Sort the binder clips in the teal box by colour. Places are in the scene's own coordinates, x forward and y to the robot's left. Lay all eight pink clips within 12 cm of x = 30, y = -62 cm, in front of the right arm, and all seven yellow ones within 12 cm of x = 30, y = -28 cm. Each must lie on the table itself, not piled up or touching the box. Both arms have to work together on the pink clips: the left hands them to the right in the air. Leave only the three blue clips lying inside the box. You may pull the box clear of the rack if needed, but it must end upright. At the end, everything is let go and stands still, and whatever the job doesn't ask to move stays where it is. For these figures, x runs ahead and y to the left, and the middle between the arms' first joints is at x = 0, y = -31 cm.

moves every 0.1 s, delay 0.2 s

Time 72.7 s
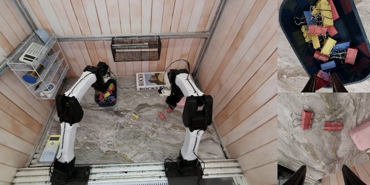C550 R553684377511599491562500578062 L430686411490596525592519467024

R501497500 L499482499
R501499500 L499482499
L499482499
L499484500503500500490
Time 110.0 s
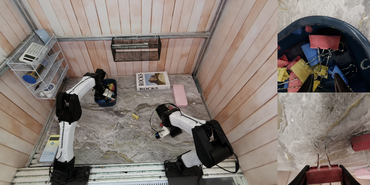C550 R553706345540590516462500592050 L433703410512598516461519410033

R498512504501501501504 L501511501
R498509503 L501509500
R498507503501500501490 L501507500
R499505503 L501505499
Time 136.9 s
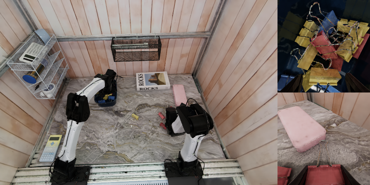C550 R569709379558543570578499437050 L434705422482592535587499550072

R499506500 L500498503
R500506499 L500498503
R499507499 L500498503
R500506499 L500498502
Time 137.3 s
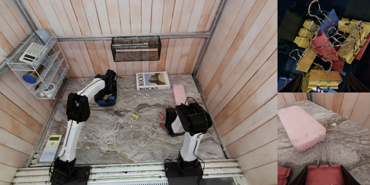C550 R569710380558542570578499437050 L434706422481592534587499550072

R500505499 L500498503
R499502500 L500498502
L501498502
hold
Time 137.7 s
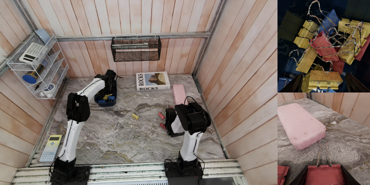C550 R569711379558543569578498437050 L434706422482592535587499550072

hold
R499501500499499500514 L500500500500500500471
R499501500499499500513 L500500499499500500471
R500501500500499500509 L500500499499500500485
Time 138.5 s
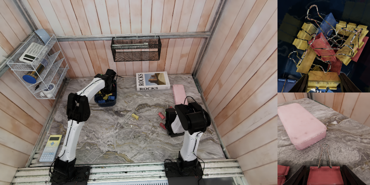C550 R569711379557543570578498437062 L434706423482592535587498550052

R490470487498498502500 L500479495
R489449483499498502500 L502466493
R491441480 L503457491
R496445476494500500500 L504450485
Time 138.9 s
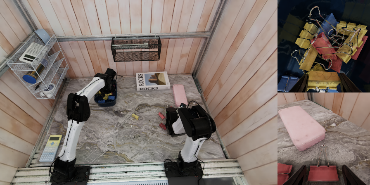C550 R568705378556543571579500438062 L434703423482592535587498550052

R500447476491501498500 L504445481
R501469482490502498500 L504459482
R502490485490502498500 L503473485
R501508488489502498500 L500487488
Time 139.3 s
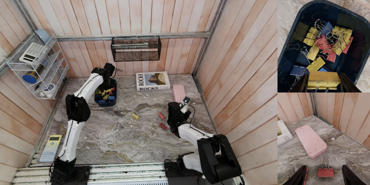C550 R566682375553540575580505440062 L435690421482592535587498549052

R501507491493501498500 L499487492
R500500496497501499500 L500486496
R499496498 L500485497503498500490
R499495500 L500485499503499500490
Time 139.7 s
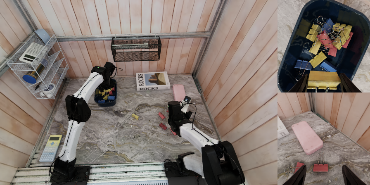C550 R567683371554546570580498440062 L435689418482593532587500549052

R500493501 L501486499503499500490
R500493502 L500488500
R500495501 L499492501
R500497501 L499496501
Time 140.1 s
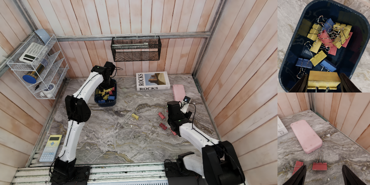C550 R567683371555546569579497439062 L435687418481593533587500550052

R500498501 L499498501
R500498501
hold
hold
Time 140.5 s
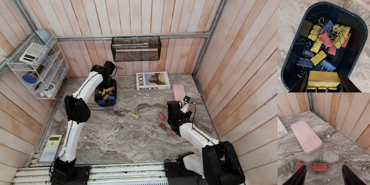C550 R567682371555546569579497439062 L435685418481592534586499550052

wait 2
L510500490499501499490
L521499479498502498490
L524499476498502497490
L531501475499503496490
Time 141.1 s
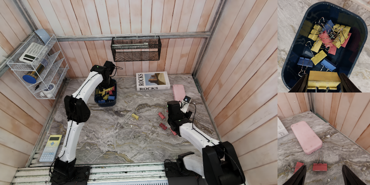C550 R567682371555546570579497439062 L436685416481592533587500550052

L533506475498502495490
L534511472497501494490
L528511479497500494490
L529511476497500494490
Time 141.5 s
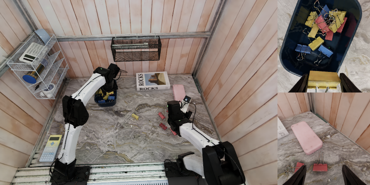C550 R567682371555545570579498439062 L444684407483593533588499547052

L530510475497500494490
L532511469496500494490
L529509475496501494490
L529509474496501495490
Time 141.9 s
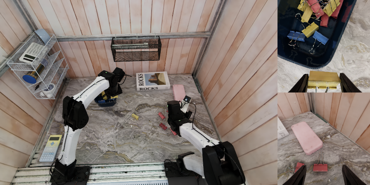C550 R567682371555545570579498439062 L452685400487594531589497546052

L528510472495501495490
L531512466494501495490
L526511471495501496490
L528511471495501496490
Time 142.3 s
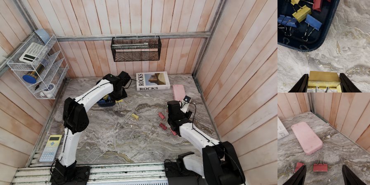C550 R567682371555545570579498439062 L461686392491595529589495545052

L527511470494501496490
L530512466494501496490
L524511471494501496490
L527510472495502496490
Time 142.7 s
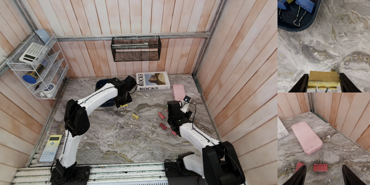C550 R567682371555545570579498439062 L470688383494596527590494543052

L529509473495502495490
L534510470496502494490
L528511474496502495490
L527518474496503496490
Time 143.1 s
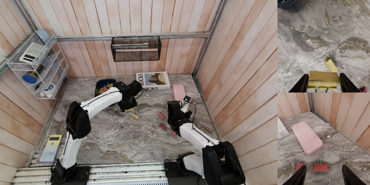C550 R567682371555545570579498439062 L479688376498597525591491540052

L526523475496503496490
L525526476496503496490
L520535479496502498490
L514543483496502499490
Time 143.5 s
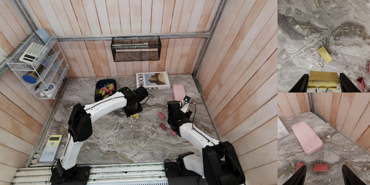C550 R567682371555545570579498439062 L487692368502597524592489537052

L505549488495500501490
L499552491494500502490
L499544493494500502490
L498541492494500503490
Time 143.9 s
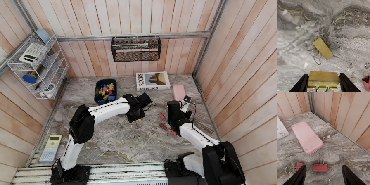C550 R567682371555545570579498439062 L490700364504597523593488535052

L498534493494500503490
L498530493494500503490
L497527493494500503490
L497527492494500503490
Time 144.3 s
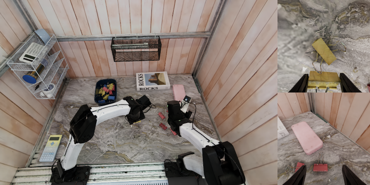C550 R567682371555545570579498439062 L491704364504597523593488535052

L496527492494500504514
L496526491494500504512
L495506491495500504508
L495482492496500502500
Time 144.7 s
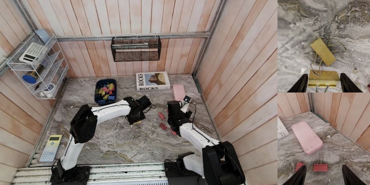C550 R567682371555545570579498439062 L491706364504597522593488535058

L486461505499502503500
L476449518501505503500
L468451526503506504471
L461455530504507505471
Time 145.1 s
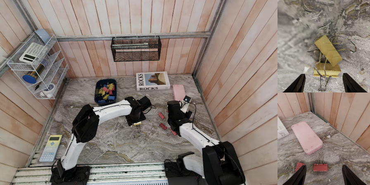C550 R567682371555545570579498439062 L490705363501598518593493535063

L463460528504508506485
L465465527505509506500
L465467529505509506500
L465469529506509506500
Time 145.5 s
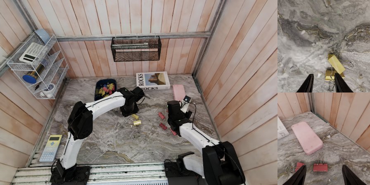C550 R567682371555545570579498439062 L479698372497598519594496533034

L464470532506509506500
L464473532507510506500
L465474532507510506500
L465478533507511506500
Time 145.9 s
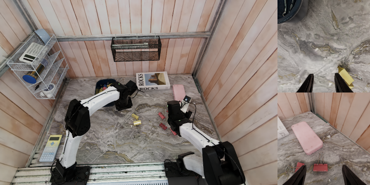C550 R567682371555545570579498439062 L469694381493598521596501527034

L466479535508511506500
L467481535508510506500
L468483536508510506500
L469485538508510506500
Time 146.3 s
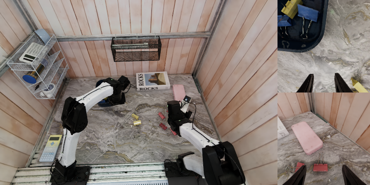C550 R567682371555545570579498439062 L457693389489597522598506520034

L469488539508510506500
L468493539507510507500
L468498539506509507500
L470499537506509507500
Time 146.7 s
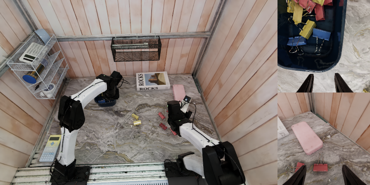C550 R567682371555545570579498439062 L446691399487595528599509514034

L479496529505508506500
L483494525506507505500
L486492524506506505500
L486493523505506504500
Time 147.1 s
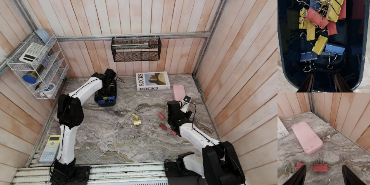C550 R567682371555545570579498439062 L436693407484594530599514509034

L488494522505505504500
L487495519505504504500
L489494517504503503500
L491494516504503503500
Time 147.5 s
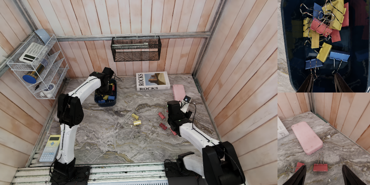C550 R567682371555545570579498439062 L433693411483593532599516505034

L492494516504503503500
L491495515504502503500
L491494515504502503500
L493493513505502502500
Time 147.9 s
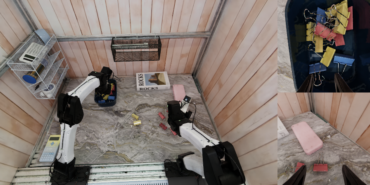C550 R567682371555545570579498439062 L431693413482593533598518503034

L495493511504501502500
L497493510504501502500
L497493508503501502500
L498493508503501502500
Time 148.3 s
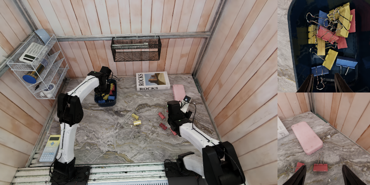C550 R567682371555545570579498439062 L429694415482592534598519502034

L498493508504501502500
L498494506503500501500
L498496504
L499497503
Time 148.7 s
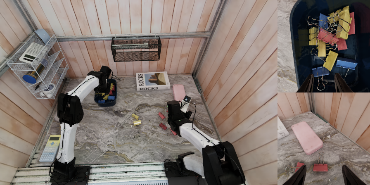C550 R567682371555545570579498439062 L429693416481592535598520502034

L499498503
hold
hold
hold
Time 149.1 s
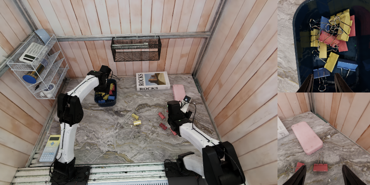C550 R567682371555545570579498439062 L429692417481591537598520502034

hold
L499508502500501501500
L497515505500501503500
L495523507500501505500
L493529506499501506500
L494524503499501505500
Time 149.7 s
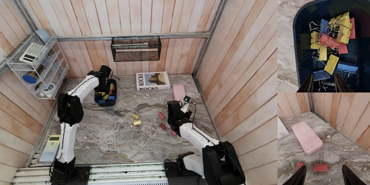C550 R567682371555545570579498439062 L429693418480590538598521502034

L494520502499501503500
L495516503
L496513502
L497512499
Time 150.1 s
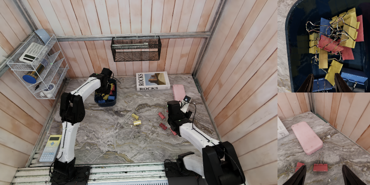C550 R567682371555545570579498439062 L427699420477589538597524501034

L498510496
L499508495
L499508494
L499506495
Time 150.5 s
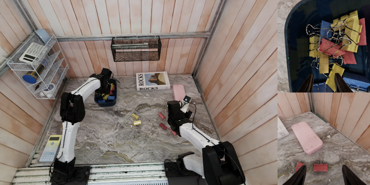C550 R567682371555545570579498439062 L427700422477589539597524501034

L499507498
L498507501
L498506502
L498508503
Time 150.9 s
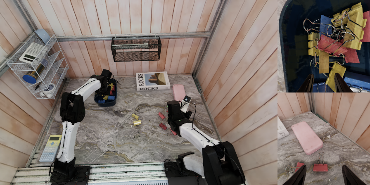C550 R567682371555545570579498439062 L426703420476590538597525501034

L497509503
L498508503
L498508504
L498508504
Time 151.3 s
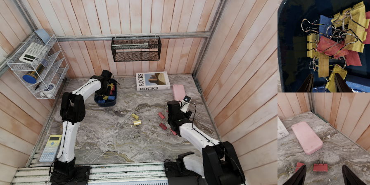C550 R567682371555545570579498439062 L426704421476589538597525501034

L498506504
L499502504
L500499503
L501498503
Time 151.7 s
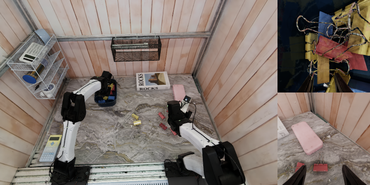C550 R567682371555545570579498439062 L425707422476590537597526500034

L501498503
L501498502
L501498502
L501498502
L501497503
L501498502
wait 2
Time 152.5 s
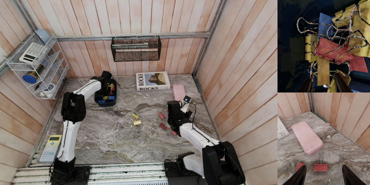C550 R567682371555545570579498439062 L425707422476590538597526501034

hold
L500501499500500500473
L500500499500500500473
L500501499500500500488
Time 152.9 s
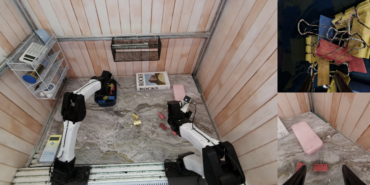C550 R567682371555545570579498439062 L425707423476589538597526501027

L500501499500500500489
L500500499500500500489
L501496491
L502492483
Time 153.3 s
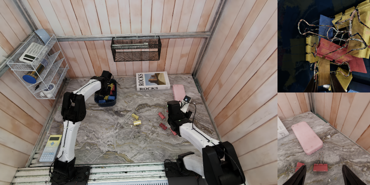C550 R567682371555545570579498439062 L425707423476589538597526501020

L504480478
L504467477
L506454481
L506442485
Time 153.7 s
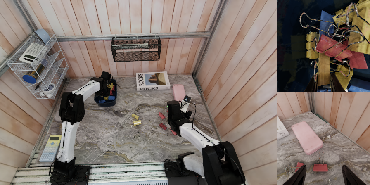C550 R567682371555545570579498439062 L425706420476589538597525501020

L507432490
L507427491
L505444490
L502463488
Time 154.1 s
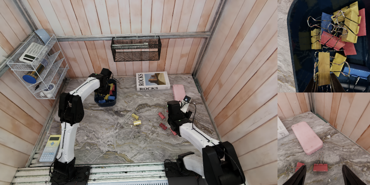C550 R567682371555545570579498439062 L427696418476590537597525500020

L499478488
L499483491
L500481494
L501481496
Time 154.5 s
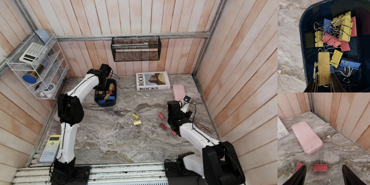C550 R567682371555545570579498439062 L428689416477590536597525500020

L501481498
L501482500503499500490
L500487501
L499495500
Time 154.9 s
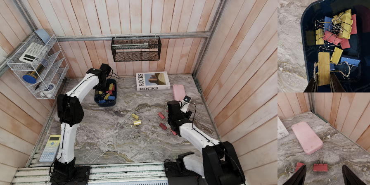C550 R567682371555545570579498439062 L428686415476590536597526500020

L499503499
L499505499
L500505499
L500505499
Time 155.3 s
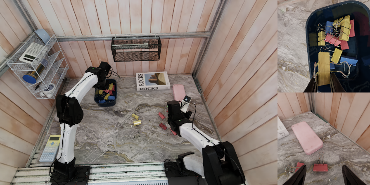C550 R567682371555545570579498439062 L428683415476589538597526502020

L500505499
L500504499
L500504500
L500504500
L500504500
L500504500
L500503500
L500502500
L500502500
L500502501
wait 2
